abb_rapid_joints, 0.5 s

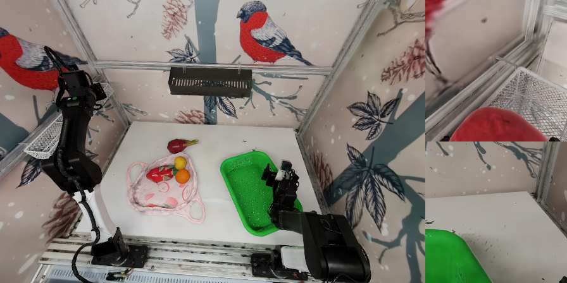R joints 0 82 12 61 11 0, 359 -339 140, 96 -20 -17, -20 -98 3, 90. L joints 18 125 136 -31 -16 -6, 578 542 368, 76 55 -34, 58 -81 -1, 66. Camera -55 -59 814, 64 4 -77, 6 -100 0
T_ROB_R: MoveAbsJ [0.0,81.6,12.2,60.7,10.8,0.1], vmax, fine, tool0;
T_ROB_R: g_MoveTo 90.4;
T_ROB_L: MoveAbsJ [18.5,124.6,136.0,-31.3,-15.7,-5.8], vmax, fine, tool0;
T_ROB_L: g_MoveTo 66.0;

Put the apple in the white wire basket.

T_ROB_L: MoveAbsJ [17.8,122.5,134.6,-31.4,-15.7,-5.9], vmax, fine, tool0;
T_ROB_L: g_MoveTo 90.4;
